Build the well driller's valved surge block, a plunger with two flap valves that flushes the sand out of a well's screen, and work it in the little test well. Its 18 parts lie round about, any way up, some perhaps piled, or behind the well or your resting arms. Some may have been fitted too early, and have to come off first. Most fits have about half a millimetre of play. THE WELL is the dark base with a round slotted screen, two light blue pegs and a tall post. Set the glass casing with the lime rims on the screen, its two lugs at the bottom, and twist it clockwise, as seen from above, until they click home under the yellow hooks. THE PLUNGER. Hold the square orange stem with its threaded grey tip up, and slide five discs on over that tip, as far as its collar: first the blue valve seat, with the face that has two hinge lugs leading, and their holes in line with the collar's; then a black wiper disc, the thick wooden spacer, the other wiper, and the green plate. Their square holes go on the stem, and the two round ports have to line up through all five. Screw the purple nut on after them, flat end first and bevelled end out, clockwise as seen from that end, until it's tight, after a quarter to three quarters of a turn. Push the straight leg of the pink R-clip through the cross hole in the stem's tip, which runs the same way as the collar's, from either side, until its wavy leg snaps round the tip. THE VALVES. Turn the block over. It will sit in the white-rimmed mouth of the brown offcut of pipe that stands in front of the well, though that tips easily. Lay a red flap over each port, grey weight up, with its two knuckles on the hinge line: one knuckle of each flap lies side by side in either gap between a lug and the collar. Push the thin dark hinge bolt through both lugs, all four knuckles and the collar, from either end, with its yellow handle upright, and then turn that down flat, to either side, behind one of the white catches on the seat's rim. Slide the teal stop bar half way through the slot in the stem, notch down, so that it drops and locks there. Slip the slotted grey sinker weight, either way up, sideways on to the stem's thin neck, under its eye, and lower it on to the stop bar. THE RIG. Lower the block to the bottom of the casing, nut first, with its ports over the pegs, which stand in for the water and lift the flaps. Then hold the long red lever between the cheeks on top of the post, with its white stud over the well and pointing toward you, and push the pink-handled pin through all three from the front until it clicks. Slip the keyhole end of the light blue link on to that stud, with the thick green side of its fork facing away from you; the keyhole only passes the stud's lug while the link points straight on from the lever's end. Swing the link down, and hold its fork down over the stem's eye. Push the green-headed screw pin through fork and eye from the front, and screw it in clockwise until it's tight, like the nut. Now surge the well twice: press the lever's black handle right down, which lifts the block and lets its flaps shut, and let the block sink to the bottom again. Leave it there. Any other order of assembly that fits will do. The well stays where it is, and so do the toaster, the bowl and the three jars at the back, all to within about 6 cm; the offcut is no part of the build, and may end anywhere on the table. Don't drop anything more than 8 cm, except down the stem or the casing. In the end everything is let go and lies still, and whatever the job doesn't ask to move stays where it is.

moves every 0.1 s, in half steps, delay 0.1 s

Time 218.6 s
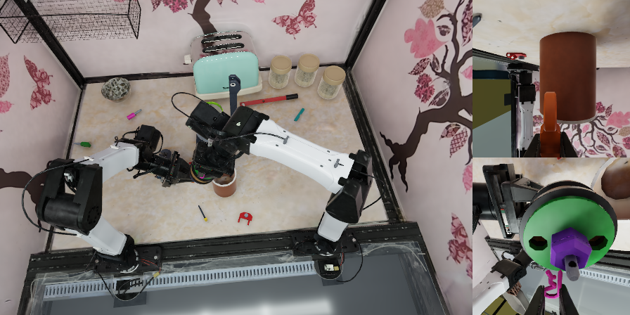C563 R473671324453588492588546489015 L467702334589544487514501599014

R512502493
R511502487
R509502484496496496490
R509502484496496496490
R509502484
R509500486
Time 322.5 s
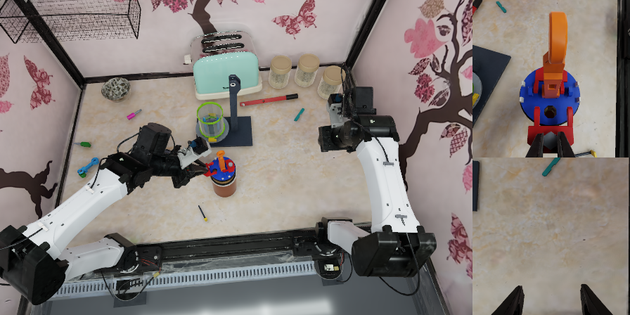C563 R564677354494590543599500513053 L475683336573564524534496406011

L500490502
L500490500
L500492500
L500492500
L500496498
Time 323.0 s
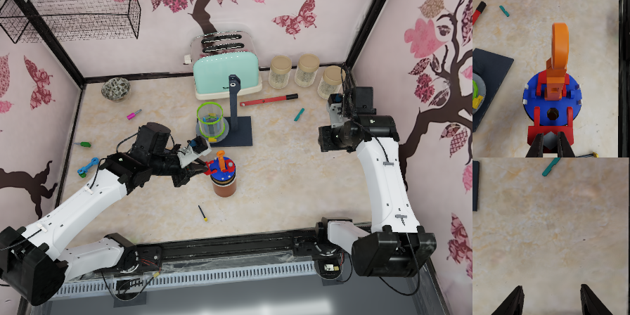C563 R564677354494590543599500513053 L475682337574563525534497406011

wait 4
L504500500500500500490
L510498503502498498490
L514498505
L518498509
L519498513
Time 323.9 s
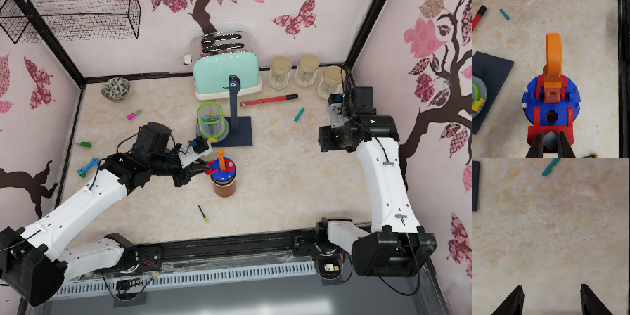C563 R564677354494590543599500513053 L476681336574562525533499406011

L519502515
L521506515
L521510511
L517514511
L515518511
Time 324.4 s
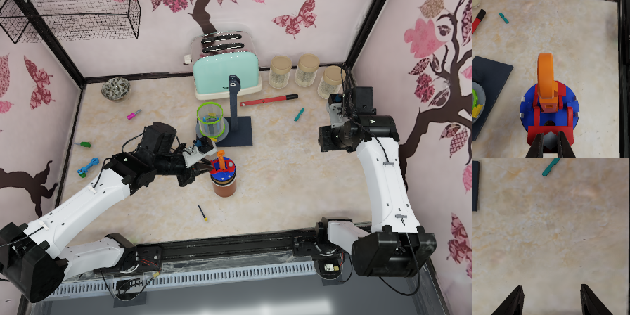C563 R564677354494590543599500513053 L479681337574562526533499406011

L509516513
L508518508
L504520506
L502520504494496500490
L502522504494496502490
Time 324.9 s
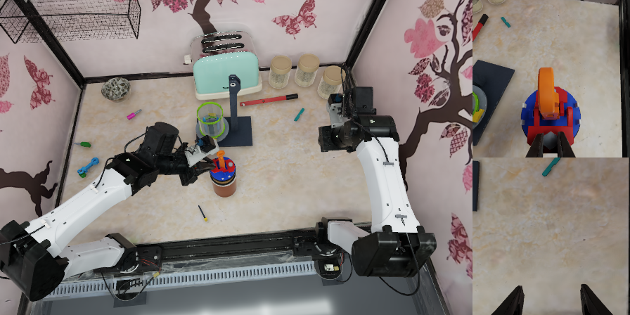C563 R564677354494590543599500513053 L480680338575561527534501406011

L502522504494498502490
L500522502
L498516500
L498510500
hold
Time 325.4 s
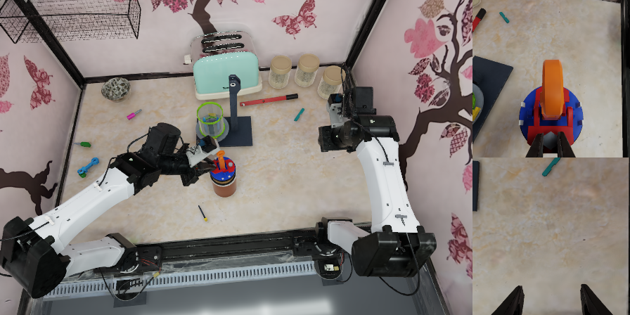C563 R564677354494590543599500513053 L480683338574562526534499406011

hold
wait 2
L500506498
L502512496
L502512496
L502506498
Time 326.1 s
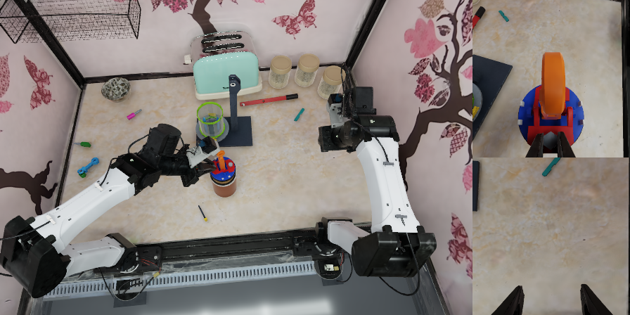C563 R564677354494590543599500513053 L480684338574562526535498406011

hold
hold
hold
hold
hold
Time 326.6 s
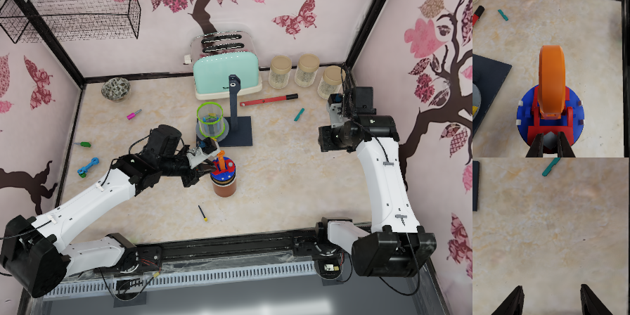C563 R564677354494590543599500513053 L481684338574562526534498406011

hold
L500502502
L500506502
L500508500
L500512500
L500512500
L500512502
L500508502
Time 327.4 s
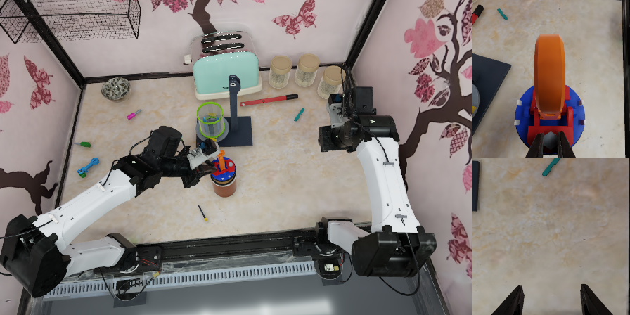C563 R564677354494590543599500513053 L481686338574562526534498406011

L500506502
hold
hold
hold
hold
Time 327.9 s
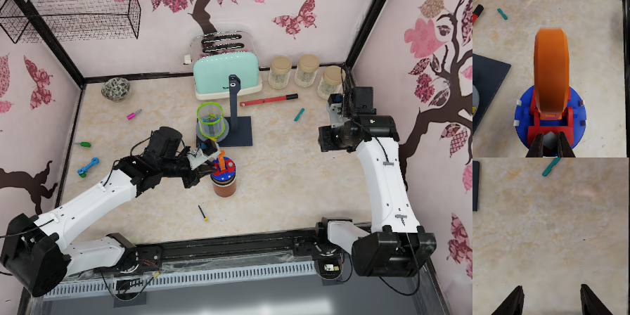C563 R564677354494590543599500513053 L481686338574562526534498406011

L500504500
L500506500
L500506500
L500506500
hold
hold
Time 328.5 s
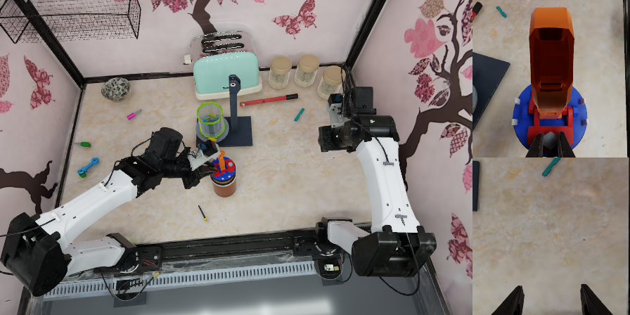C563 R564677354494590543599500513053 L481688338574562526534498406011

hold
hold
L500500500500498500514
L500500500500498500508
L500500500500500500506
hold
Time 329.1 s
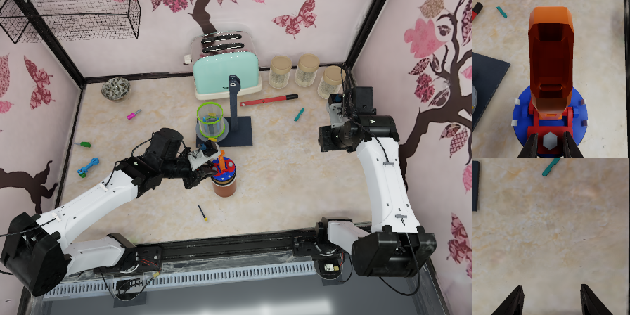C563 R564677354494590543599500513053 L481688338574562526535498406020

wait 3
L498494498
L496490498
L496484496
L496478496
L481470487498500502500
L469466480496502502500
L463462476
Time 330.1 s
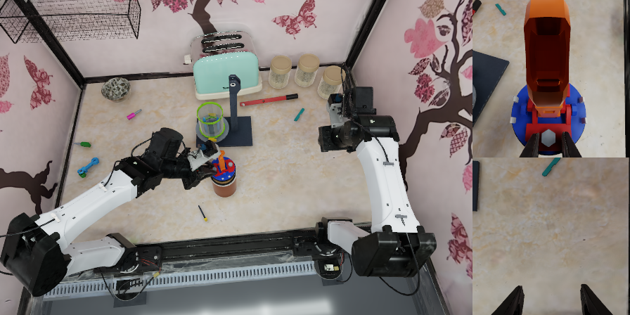C563 R564677354494590543599500513053 L480688337573563526535497406019

L473466480
L469460482502504498500
L459452486504504496500
L467452490504504496500
L483460489504506496500
